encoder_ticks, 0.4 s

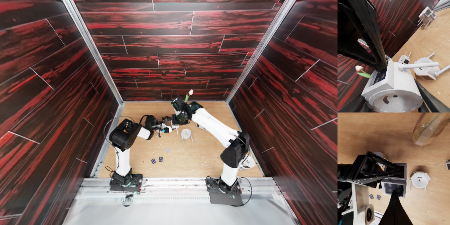R joints 41 110 108 -65 -1 31, 333 -1 197, 27 26 -93, 21 -96 -21, 0. L joints -22 117 46 69 55 55, 360 8 149, 21 -98 -1, -57 -12 -81, 72. Camera -58 26 795, 63 4 -78, 5 -100 -1
2515,3304,3275,1307,2036,2400,0,1796,3374,2575,2837,2675,2673,72

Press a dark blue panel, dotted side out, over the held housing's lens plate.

2514,3311,3263,1323,2038,2398,0,1795,3372,2572,2837,2671,2673,31
